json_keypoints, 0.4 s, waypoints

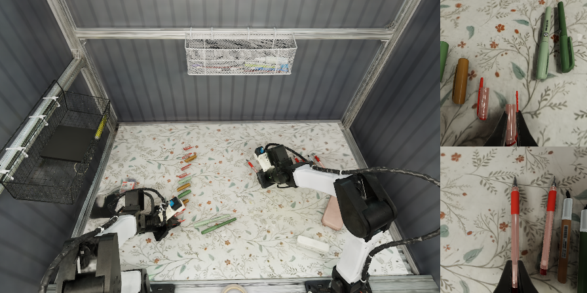R 409 -113 36, 49 27 -83, 45 -89 -3, 8. L 230 218 22, 31 -63 -71, -88 -48 4, 12. Camera -134 61 877, 64 -1 -77, -2 -100 -1
{"right": {"points": [349.9, -146.3, 135.5, 402.7, -101.0, 36.7, 415.1, -125.8, 35.9]}, "left": {"points": [192.1, 293.4, 107.5, 215.9, 210.6, 22.5, 243.7, 225.9, 21.3]}}

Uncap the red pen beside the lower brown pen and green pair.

{"right": {"points": [365.3, -133.3, 107.9, 435.5, -102.0, 15.2, 441.1, -121.2, 15.1]}, "left": {"points": [196.3, 295.5, 99.7, 218.5, 207.2, 18.3, 258.0, 229.8, 17.3]}}
